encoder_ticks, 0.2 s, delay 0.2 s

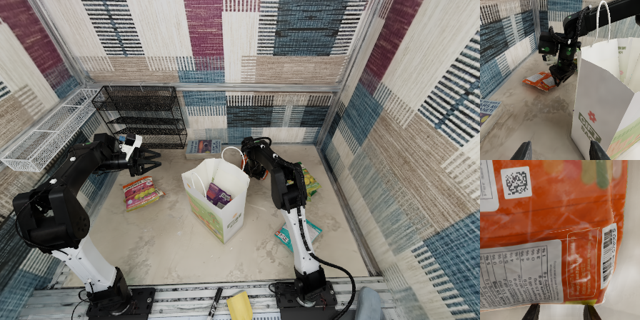R joints 18 140 121 -63 9 45, 492 -179 27, 17 -11 -98, -49 -87 1, 33. L joints 11 104 91 -61 78 74, 395 213 272, 24 -95 -20, -97 -24 1, 44. Camera -109 -69 807, 68 -3 -73, -4 -100 1
2250,3636,3427,1333,2149,2564,33,2173,3233,3085,1356,2939,2887,44

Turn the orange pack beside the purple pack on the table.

2196,3602,3336,1509,2121,2236,34,2173,3233,3085,1356,2939,2887,45
